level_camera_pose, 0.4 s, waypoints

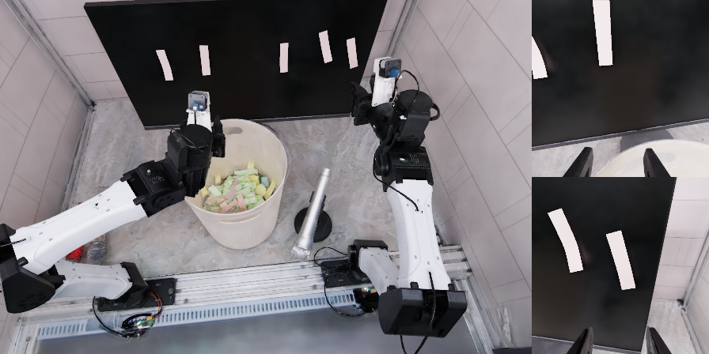R 215 502 536, -21 9 97, 98 1 21, 41. L -144 531 468, 4 20 98, 99 10 -6, 39. Camera 881, -2 86 51, 100 2 0
R554626384479509597598501521041 L464633367504520598599510494039

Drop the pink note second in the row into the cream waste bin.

R554626384479509597598501521040 L462626389492505600599510508040
